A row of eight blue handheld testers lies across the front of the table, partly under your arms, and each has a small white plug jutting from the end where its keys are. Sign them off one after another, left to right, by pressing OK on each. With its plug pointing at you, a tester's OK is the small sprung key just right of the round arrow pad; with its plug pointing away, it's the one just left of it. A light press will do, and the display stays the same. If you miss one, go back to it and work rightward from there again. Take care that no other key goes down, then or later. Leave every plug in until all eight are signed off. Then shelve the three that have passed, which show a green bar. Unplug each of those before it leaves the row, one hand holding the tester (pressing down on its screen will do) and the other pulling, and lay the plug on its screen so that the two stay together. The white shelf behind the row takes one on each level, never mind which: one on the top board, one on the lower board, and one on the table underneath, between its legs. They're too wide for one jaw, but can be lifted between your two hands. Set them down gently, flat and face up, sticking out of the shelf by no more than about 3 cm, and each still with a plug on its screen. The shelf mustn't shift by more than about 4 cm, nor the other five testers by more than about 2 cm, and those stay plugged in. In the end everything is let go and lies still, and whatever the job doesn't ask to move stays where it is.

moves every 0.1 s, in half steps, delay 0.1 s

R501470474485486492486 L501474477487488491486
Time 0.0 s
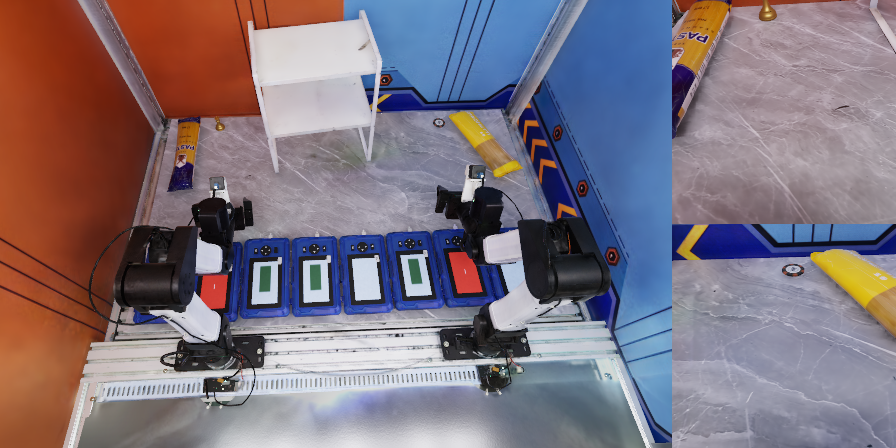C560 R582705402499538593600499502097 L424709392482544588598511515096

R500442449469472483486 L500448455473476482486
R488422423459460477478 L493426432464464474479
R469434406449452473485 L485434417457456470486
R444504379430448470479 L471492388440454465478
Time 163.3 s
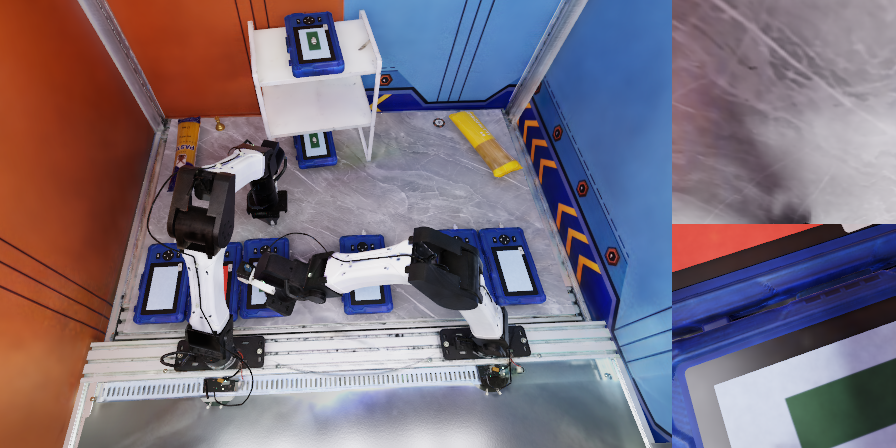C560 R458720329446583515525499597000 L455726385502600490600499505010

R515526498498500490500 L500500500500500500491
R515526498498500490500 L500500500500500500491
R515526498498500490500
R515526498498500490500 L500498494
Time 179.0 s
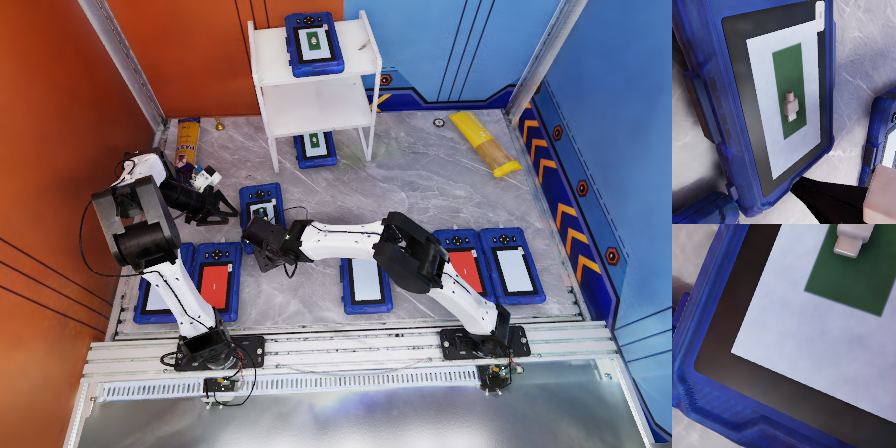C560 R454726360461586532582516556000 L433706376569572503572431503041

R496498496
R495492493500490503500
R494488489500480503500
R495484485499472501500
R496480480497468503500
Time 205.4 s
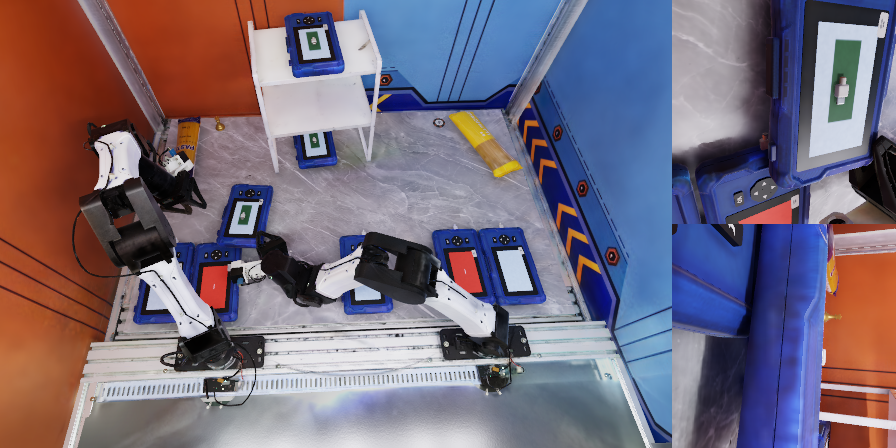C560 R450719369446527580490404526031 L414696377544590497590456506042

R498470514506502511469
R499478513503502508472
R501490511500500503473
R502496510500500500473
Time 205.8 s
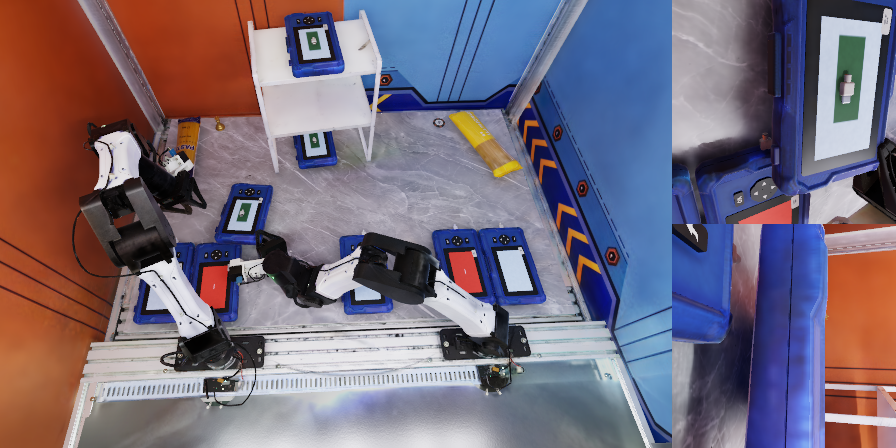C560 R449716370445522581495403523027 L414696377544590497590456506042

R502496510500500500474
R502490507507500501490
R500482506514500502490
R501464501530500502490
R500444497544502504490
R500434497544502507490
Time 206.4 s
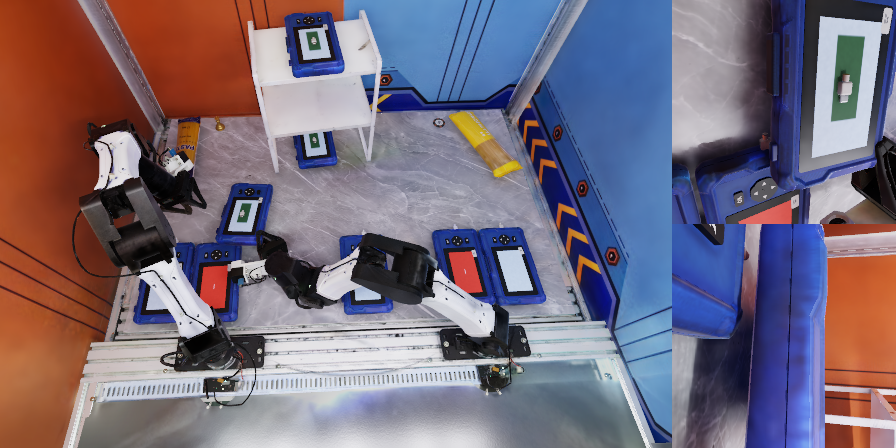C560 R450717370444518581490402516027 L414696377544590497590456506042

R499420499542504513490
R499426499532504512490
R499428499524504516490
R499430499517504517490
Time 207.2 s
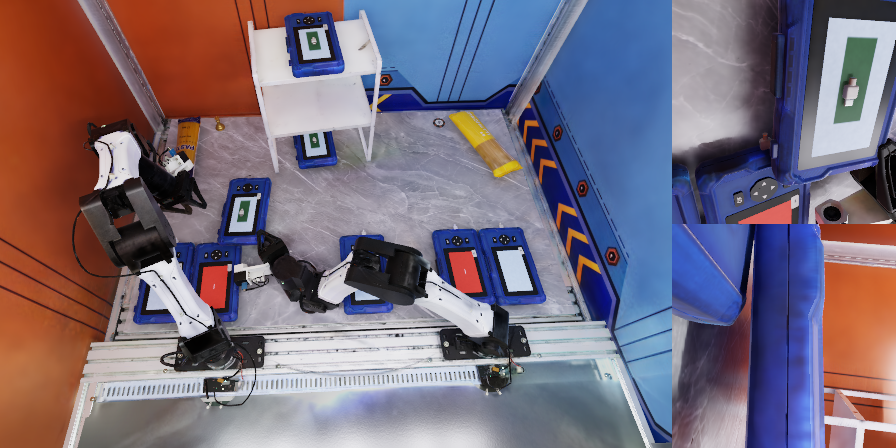C560 R450715371445509583486401501027 L414696377544590497590456506042

R494438498510502522490
R491442495506500524490
R490446496504498522490
R490456496503498518490
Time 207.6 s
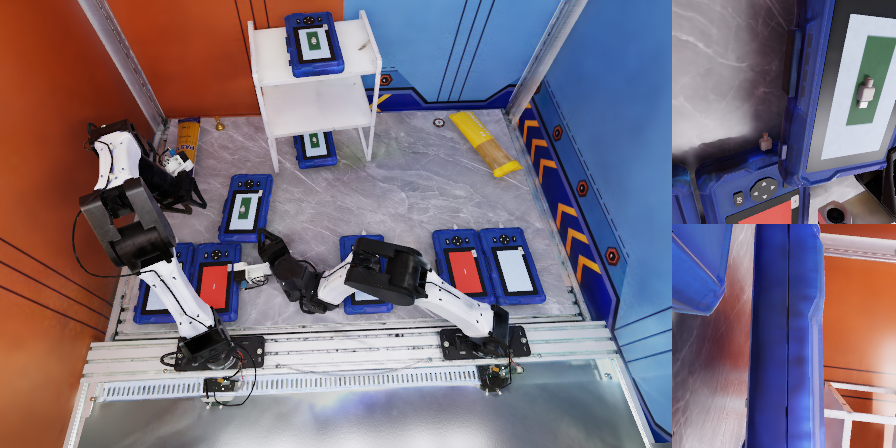C560 R451713371447505584488401498027 L414696377544590497590456506042

R491462498502498515490
R492468501501498511490
R493474502501498508490
R494480500500498506490
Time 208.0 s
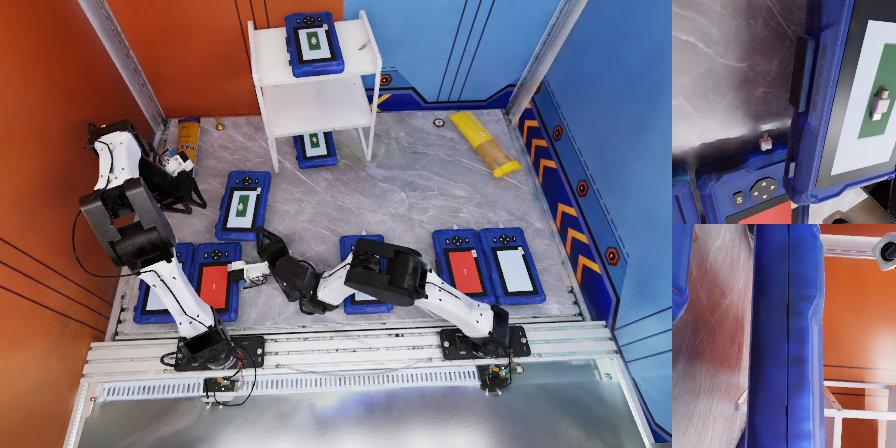C560 R450710370446501584493400497027 L414696377544590497590456506042

R497486500
R497488500
R497488500
R497488500
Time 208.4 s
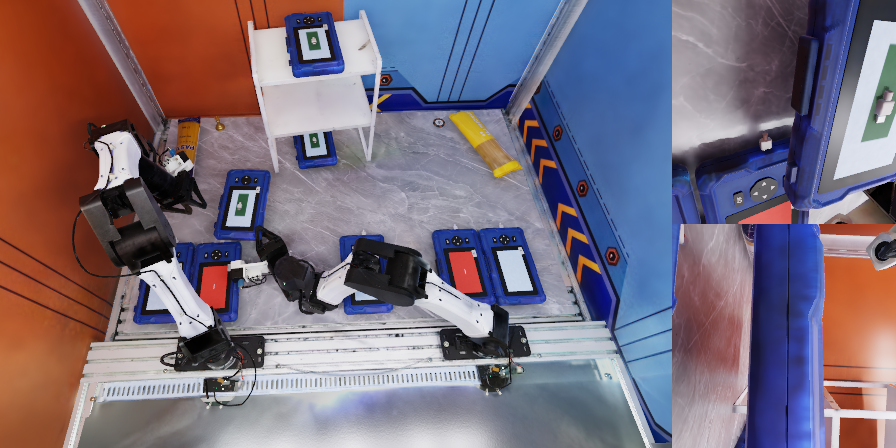C560 R450709370446501584494400497027 L414696377544590497590456506042

R497490500
R499494501
hold
R500506500
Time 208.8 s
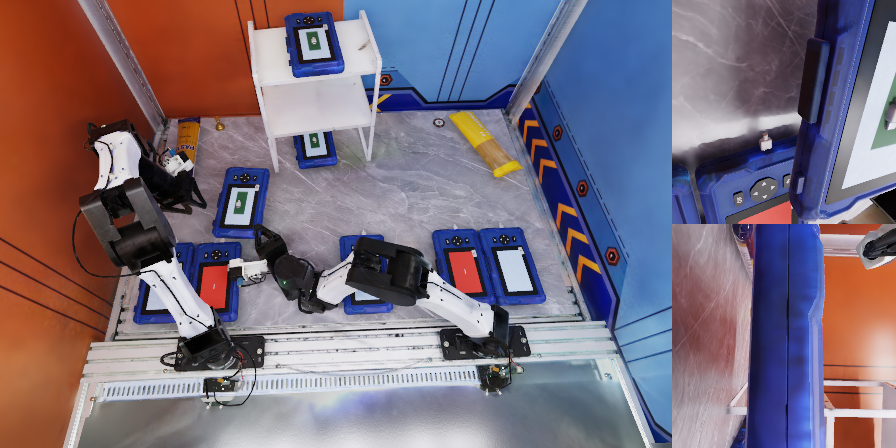C560 R450707370446500584496400497027 L414696377544590497590456506042

R500506500
R501506501
R501506501
R501506501
R501506501
R500506500
R500506500
R507504501 L500502479509498511500
R516502503499498499490 L500502457518496522500
R541488505 L499496443526494531500
R567476506499494499490 L489478453538494542500
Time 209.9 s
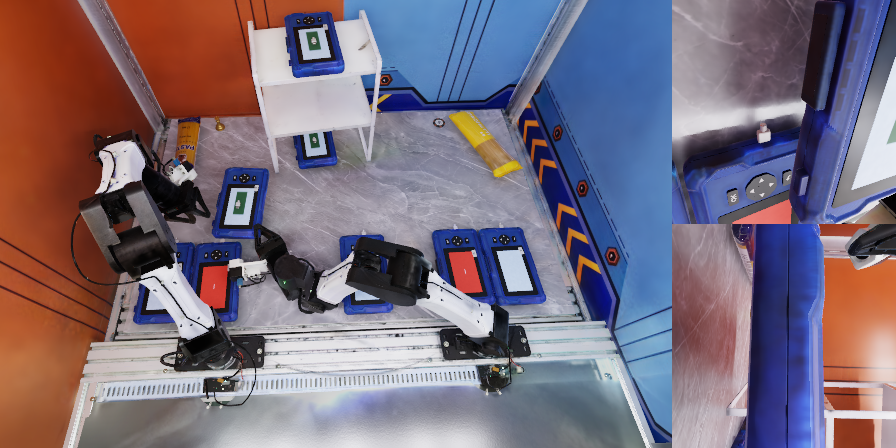C560 R450707370444501583495400497027 L417700368542591498591459506042

R561472509 L480476480535496536500
R562462515500498506490 L476488479531494538500
R559460512501496508490 L476496473531494541500
R568464504500494506490 L480498453532492545500
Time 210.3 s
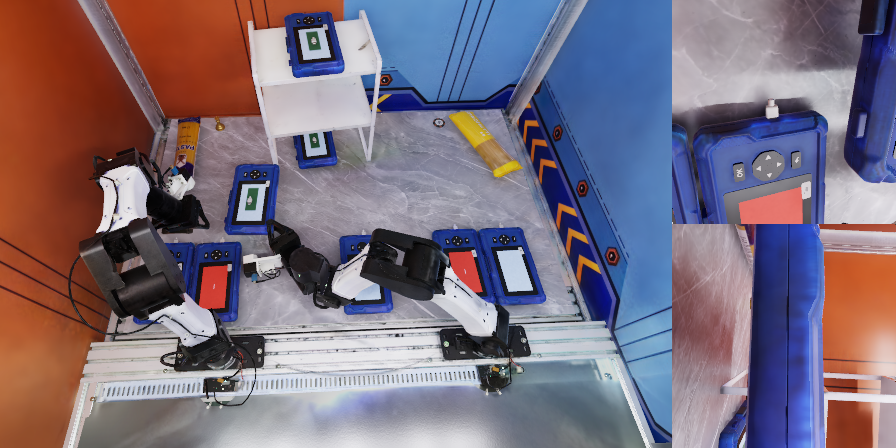C560 R460702372444502582493400498027 L417698361528595512596472503042

R571464504500492506490 L479486452538492547500
R570462506500492506490 L475482459540492549500
R571462507500492506490 L474486461538490547500
R570462506502492504490 L473488479526492537500
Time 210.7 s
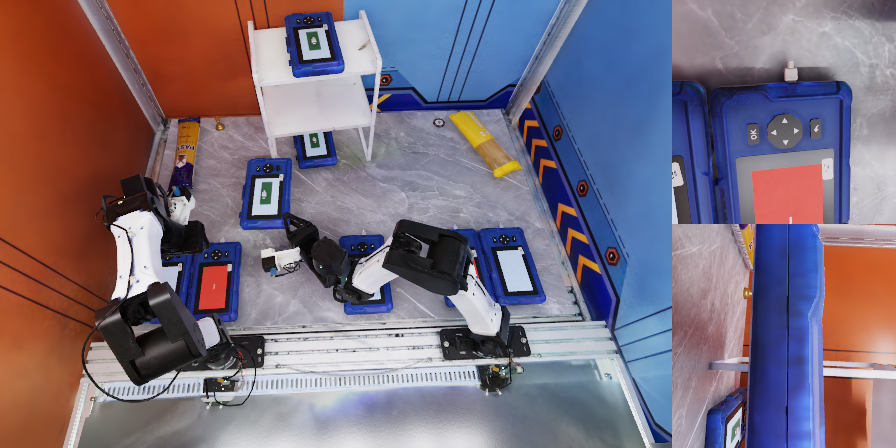C560 R470697373441503581493400499027 L418697351511596526599487503042

R570462503502492504490 L473488500517494526500
R570464503502492504490 L474486517511496518500
R570466503502492504490 L478490518509496514500
R568470502501492501490 L482488514509496511500
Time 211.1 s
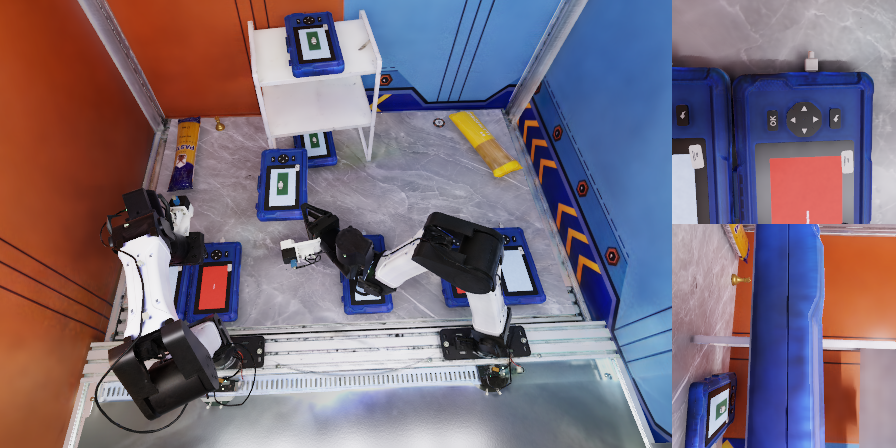C560 R483689375439502579495400498027 L416697348502595531600496505042

R568476502500492500490 L485488514509498511500
R567480500499490499490 L488488511508498509500
R565486502498490496490 L492492506506500505500
R564492500497490495490 L495496503
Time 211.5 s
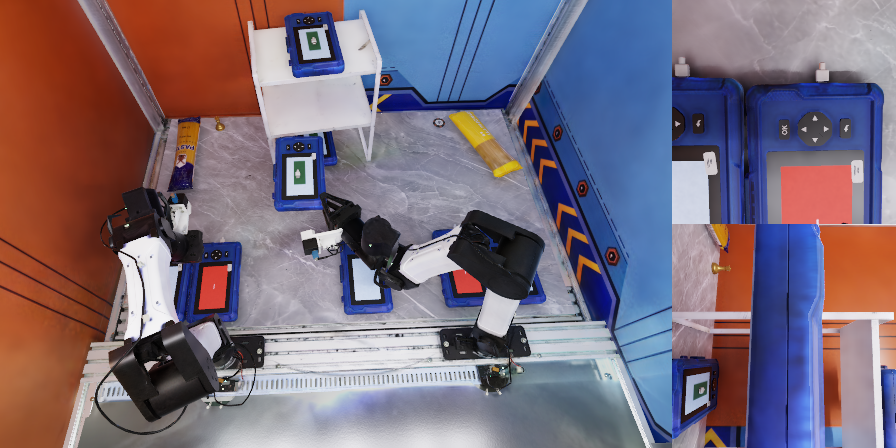C560 R494680377437498578499400497027 L415696349498594535600500505042

R562496499497490495490
R565496499495488493490
R569494500495488493490
R551504497495488493490
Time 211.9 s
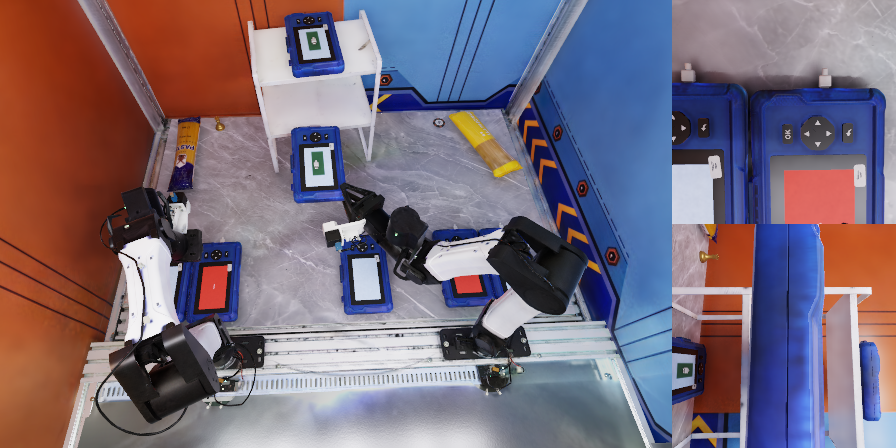C560 R506673379435497576499400496027 L415696349497593535600501505042

R530512505495490493490
R511524512492490491490
R495536539491490489490
R487530563494492492490
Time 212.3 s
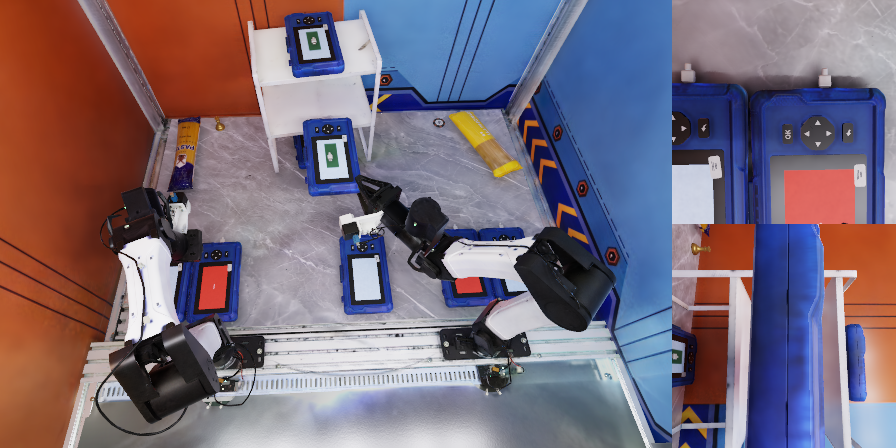C560 R511672381433499574498400497027 L415696349497593535600501505042

R484516560497496497490
R479512566
R479512569
R473512585
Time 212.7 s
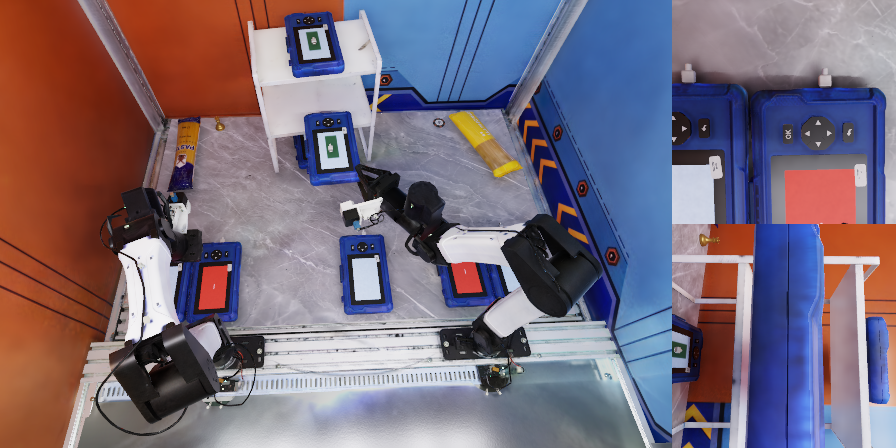C560 R510672391433500574497400498027 L414696349498593535600501505042

R480516565
R484518566
R483522570
R476524588497496497490
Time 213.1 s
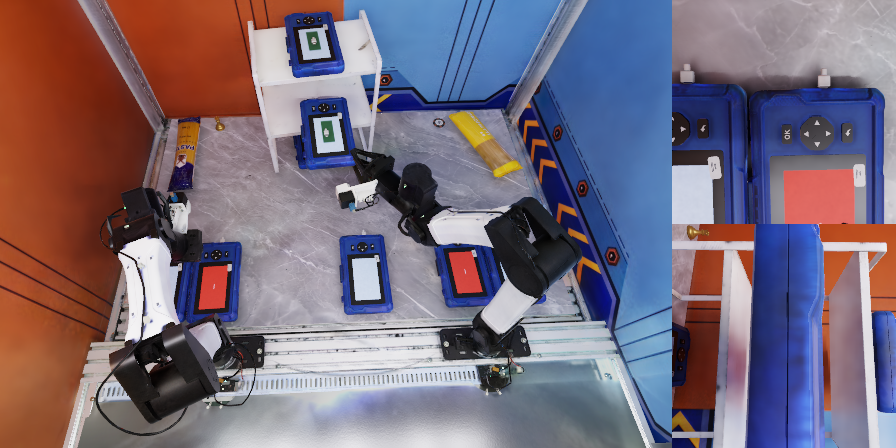C560 R508671401433499574498400497027 L415696349498593536600501505042

R483528568
R486532567496498496490
R485534572494498498490
R477534589494498498490
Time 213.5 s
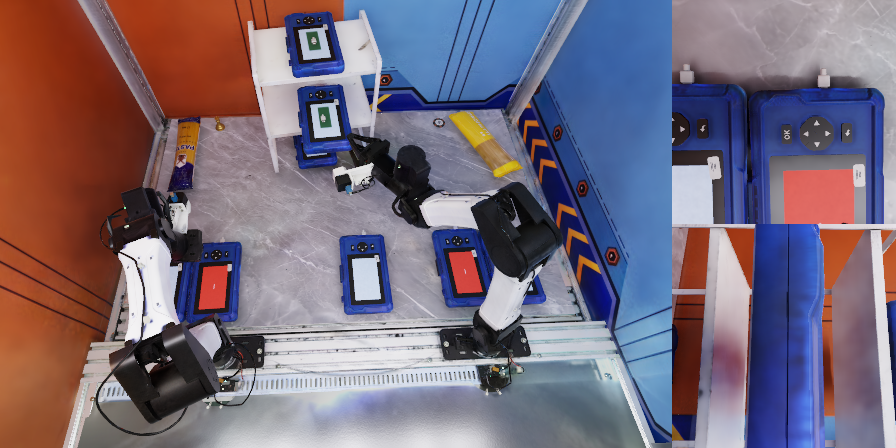C560 R506671413432499573498400496027 L415696349498593536600500505042

R483534568494498498490
R488544562494500498490
R489554557494500498490
R484556560494498498490
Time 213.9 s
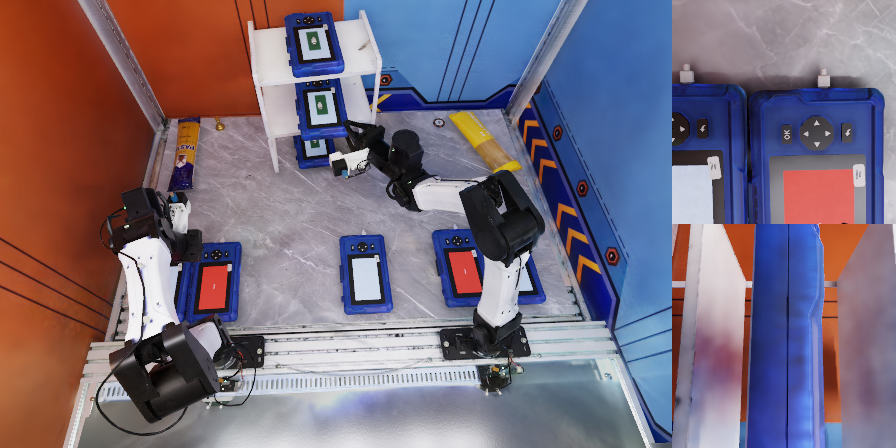C560 R504671423432499574498400496027 L415696349498593536600500505042

R488556553494498498490
R494556540494500498490
R495552530
R494550524
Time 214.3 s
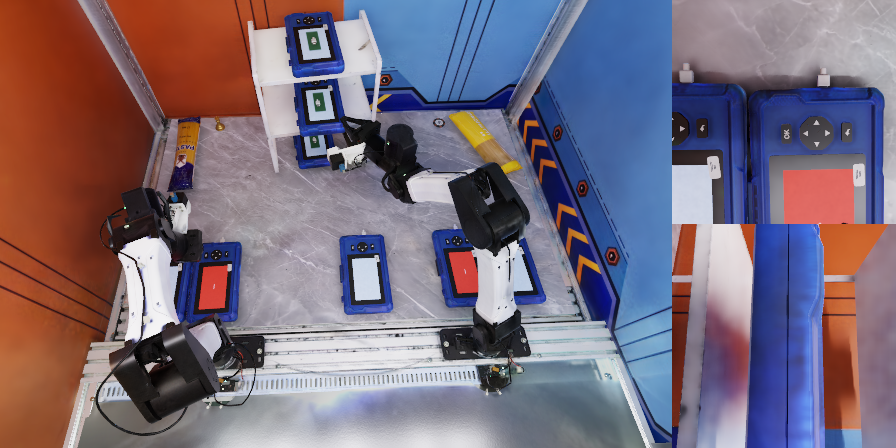C560 R503676430432500574497400498027 L415696349498594535600500505042

R493548523
R494544522
R496536520
R498534517
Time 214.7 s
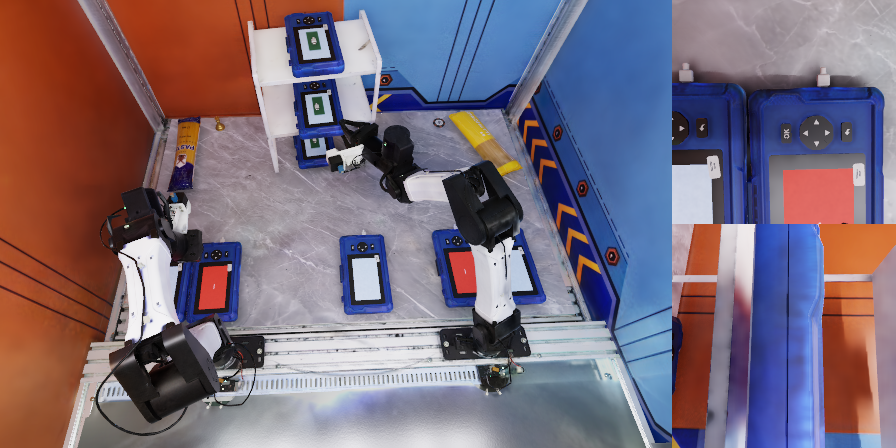C560 R502680431432503573496400500027 L415696349498594535600500505042

R498532514
R499528513
R499524513
R501520511
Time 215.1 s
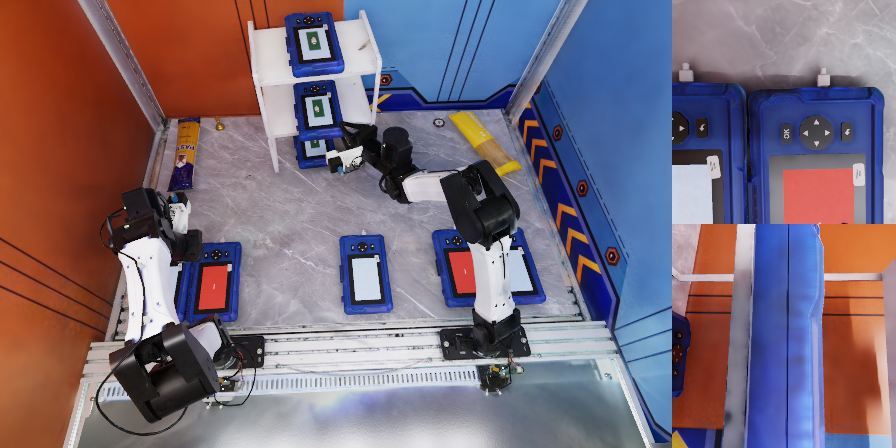C560 R502682432432503573496400501027 L415696349498594535600500505042

R501518511
R499518510
R499518510
R501518508
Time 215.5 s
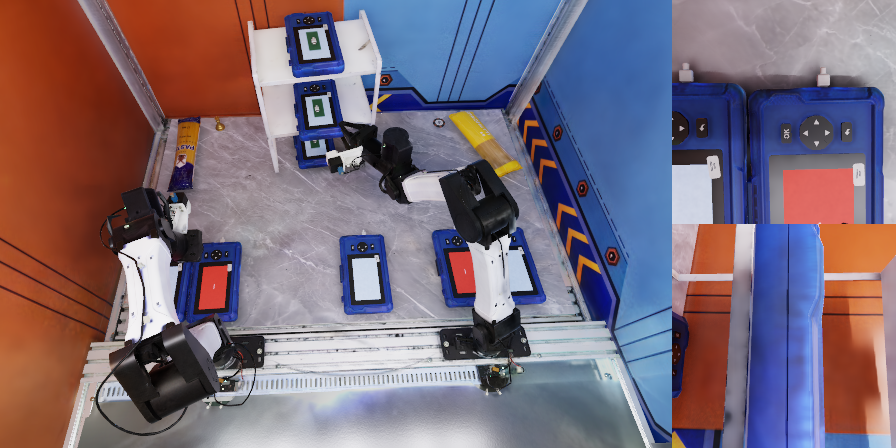C560 R502683432432502573497400499027 L415696349498594535600500505042

R500512506
R500508503
R500506503
R501506501
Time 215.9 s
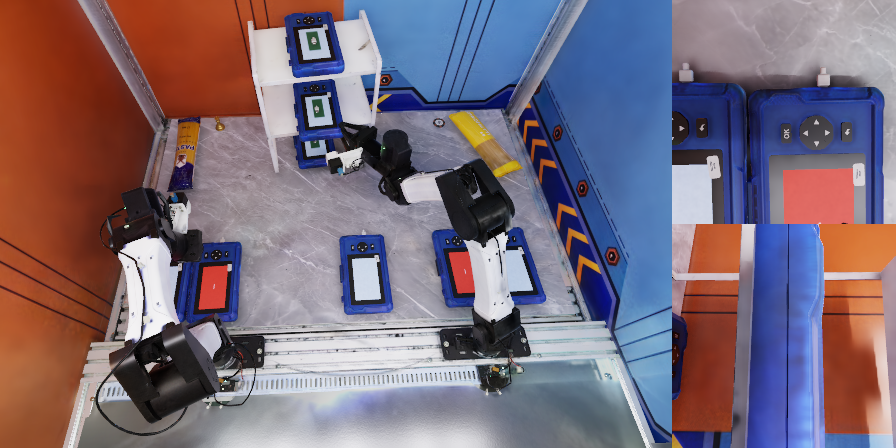C560 R502684433432500573497400498027 L415696349498594535600500505042

R500506500
R500506500
R500506500
R500506500
R500506500
R500506500
R500506500
R500506500
R500510500
R500514500
R500514500499500499540
R500514500499500499540
R500516500497500497534
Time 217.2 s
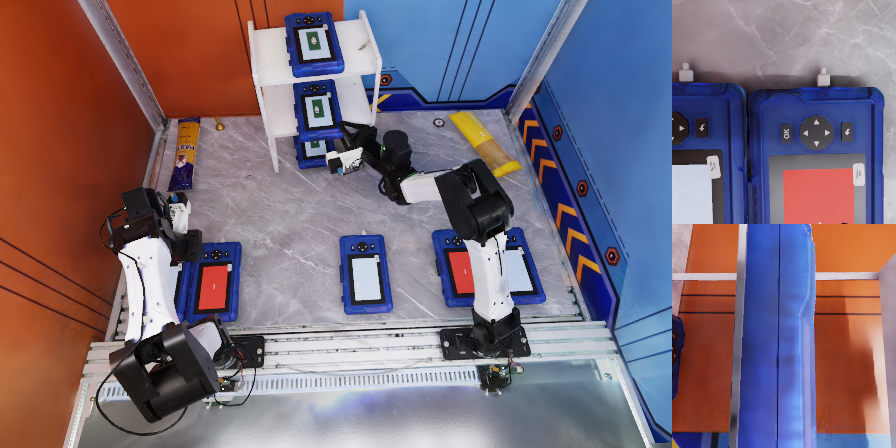C560 R501679433432494573501400492064 L415696349498594535600500505042

R501548499487500491500
R501554496484500491500
R501554496482500490500
R501554496484500491500
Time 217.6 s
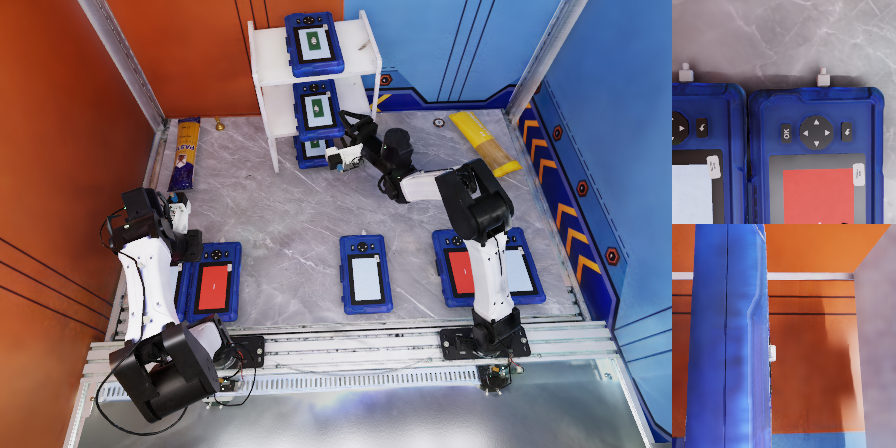C560 R501679434432493573501400492067 L415696349498594535600500505042

R501550496485500490500
R516544479487500491500
R532538464487500491500
R551526446490500494500
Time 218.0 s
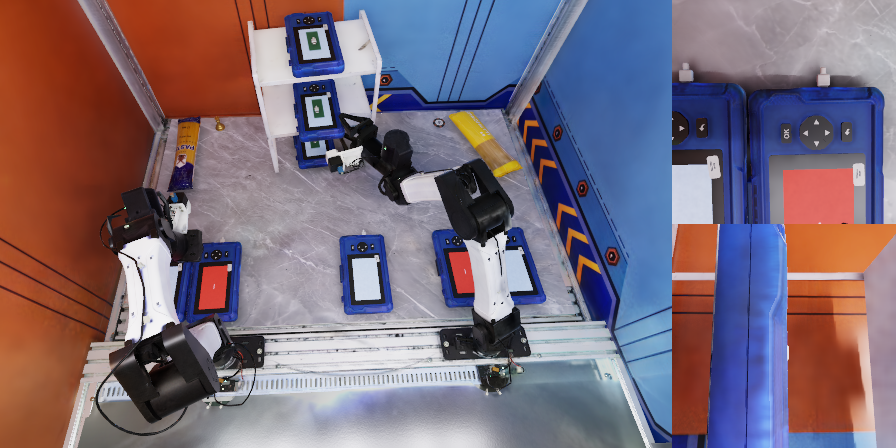C560 R503686431432500573498400498067 L415696349498594535600500505042

R560486438
R543460455506498502500
R529466464507498504500
R519478469506498502500
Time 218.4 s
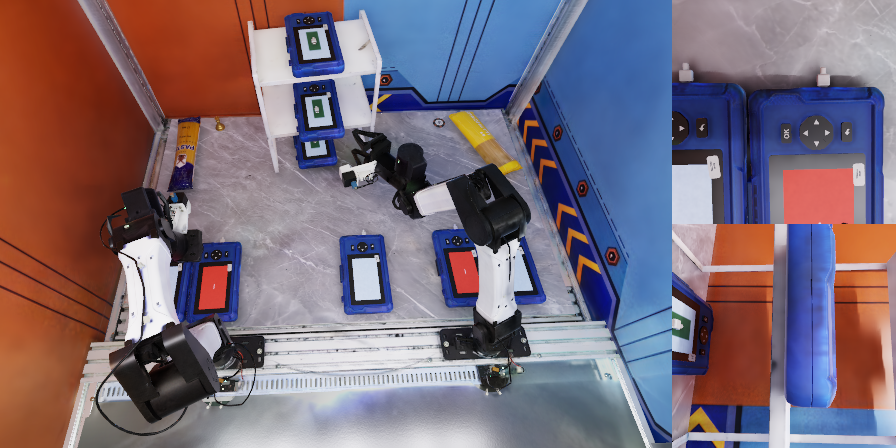C560 R511687425433503574496400500067 L415696349498594535600500505042

R489492464503498500489
R458488466503498500489
R434480471504498501482
R425480471504498501488
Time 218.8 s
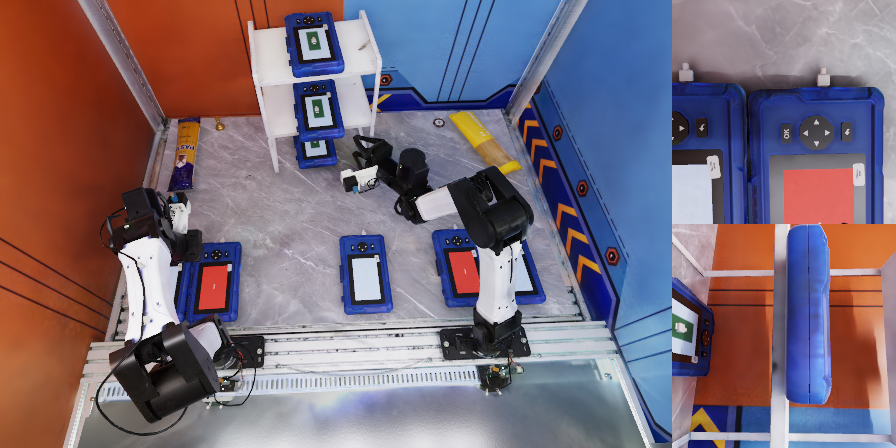C560 R509687420432502573497400500054 L415696349498594535600500505042

R442480484504502501494
R457488500503506500464
R466502508499508499464
R468512509497506497482
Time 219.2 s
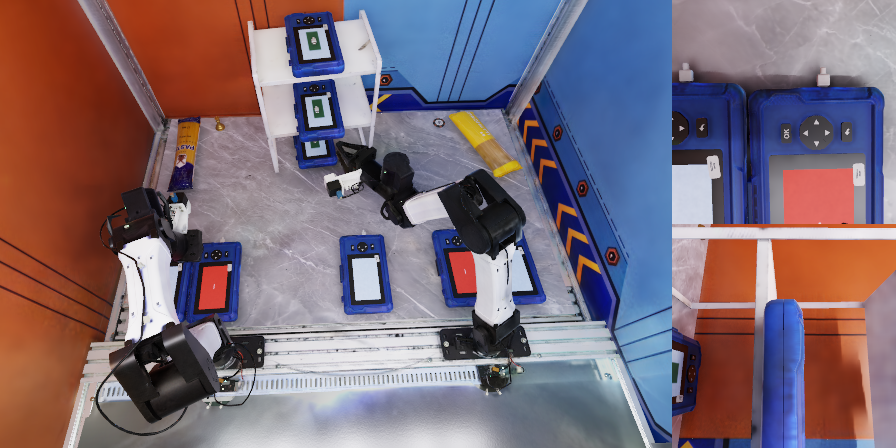C560 R499683417430498572499400496010 L415696349498594535600500505042

R468520506496504496500
R476524506494504495500
R479522506494504495490
R479520506494504495490
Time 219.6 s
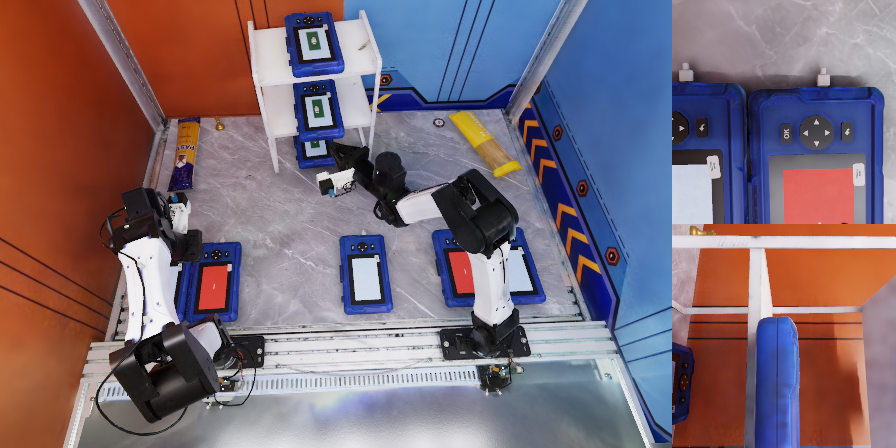C560 R496683417431498572499400496002 L415696349498594535600500505042

R476520506494502495500
R473522506494502495500
R476524506494502495500
R482524505494502495500
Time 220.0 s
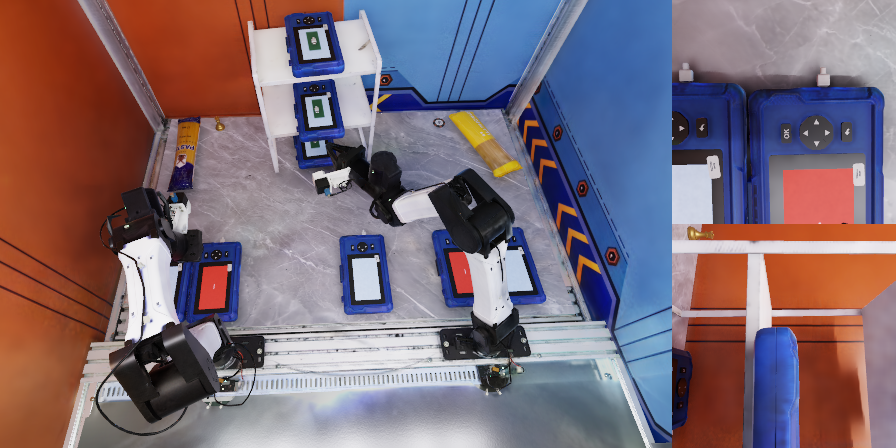C560 R493683418431497573499400496000 L415696349498594535600500505042

R487522502494502495500
R490520502494502495500
R490518502494502495500
R490518502494500495500
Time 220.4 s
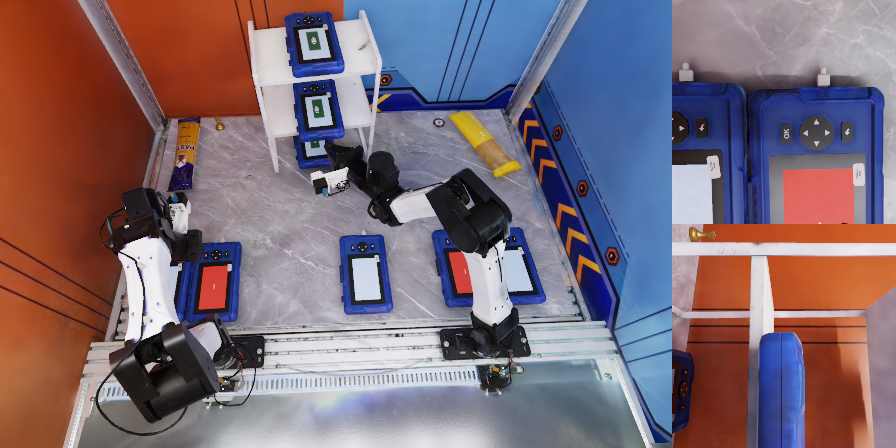C560 R493684418432498573499400496000 L415696349498594535600500505042

R490518502496500496500
R492516501
R496514499
R499508499
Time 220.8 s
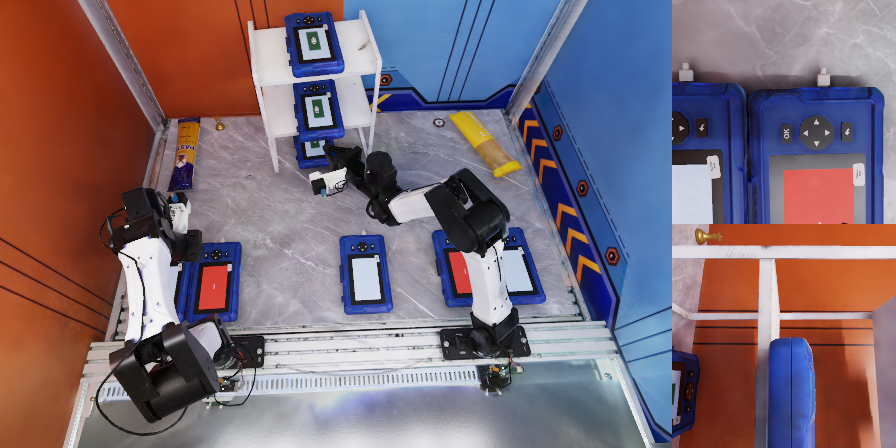C560 R491686418431500573498400498000 L415696349498594535600500505042

hold
hold
hold
R498504511
R497508524
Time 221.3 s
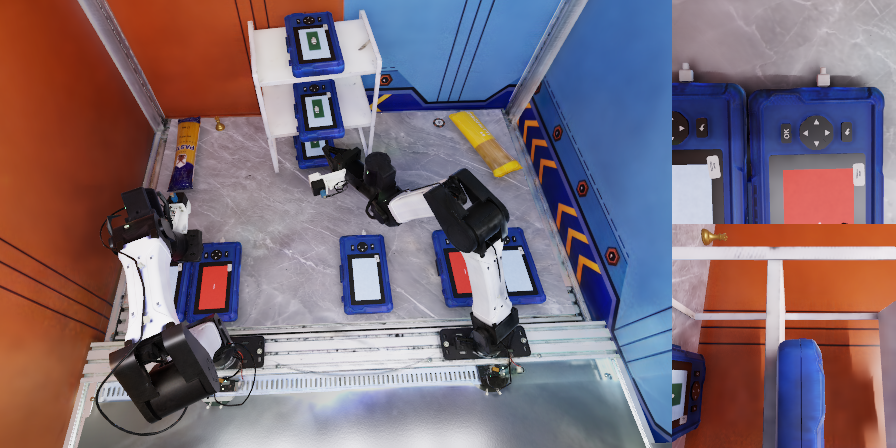C560 R491686418432501573497400499000 L415696349498594535600500505042

R495508539
R496506544
R499504534
R503500532
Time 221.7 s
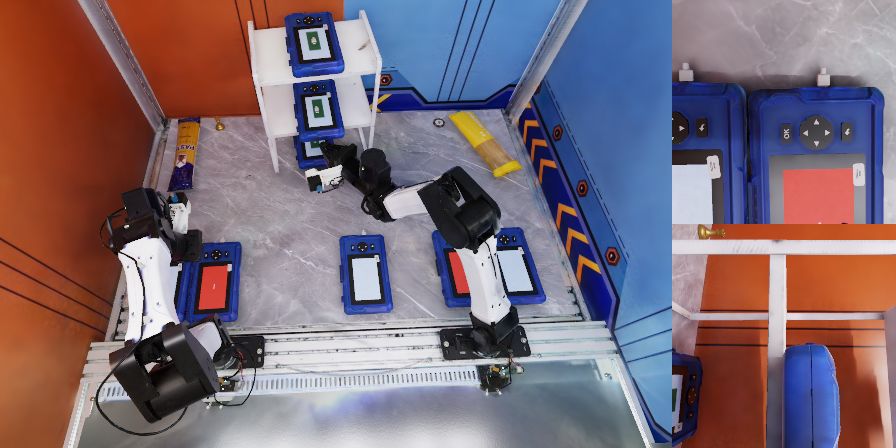C560 R489687423431500573498400498000 L415696349498594535600500505042

R506502529
R508502534
R509502532
R512502529
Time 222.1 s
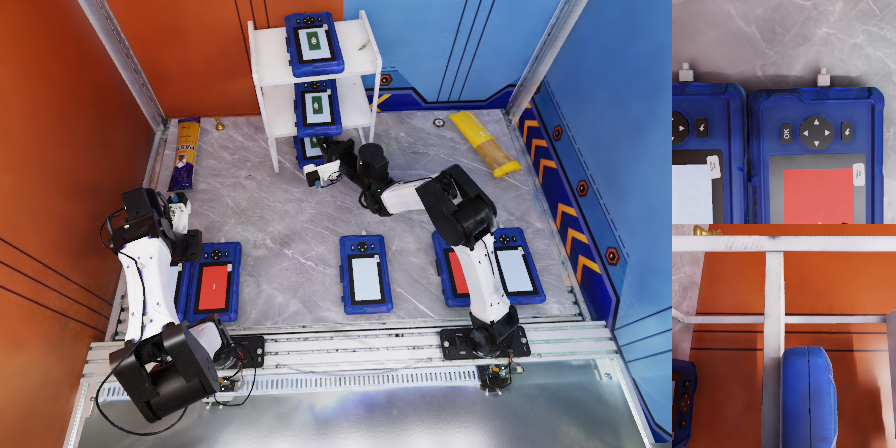C560 R487687426431500572498400498000 L415696349498594535600500505042

R510500528
R510500528
R512498529
R514500523
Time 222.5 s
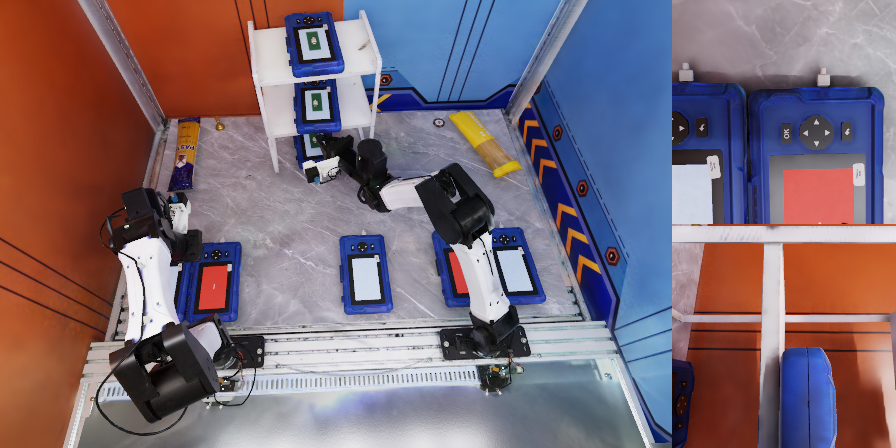C560 R487687429430500572497400498000 L415696349498594535600500505042

R515500519
R514502515
R514500515
R515500513
R515500513
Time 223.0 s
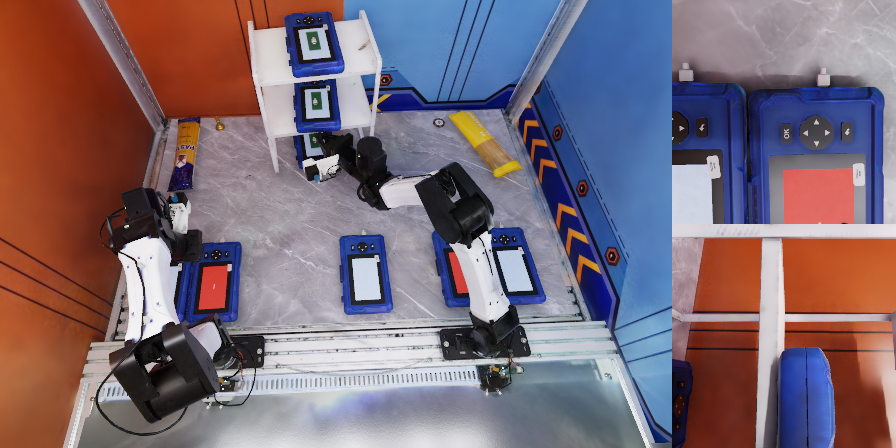C560 R487687430430501572497400498000 L415696349498594535600500505042

R513500512
R510502509
R506502505
hold
